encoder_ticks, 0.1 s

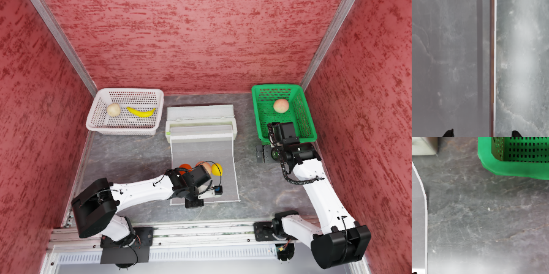R joints 9 64 60 -59 4 7, 264 -275 182, 46 0 -89, 2 -100 1, 90. L joints -62 90 53 -35 9 25, 128 9 52, 0 -33 -94, -100 -2 1, 37. Camera -115 -1 948, 52 -2 -85, -4 -100 0
2151,2780,2735,1378,2090,2127,90,1348,3069,2646,1647,2152,2336,37

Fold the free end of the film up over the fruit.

2151,2780,2735,1378,2090,2127,91,1341,3091,2620,1711,2159,2325,37
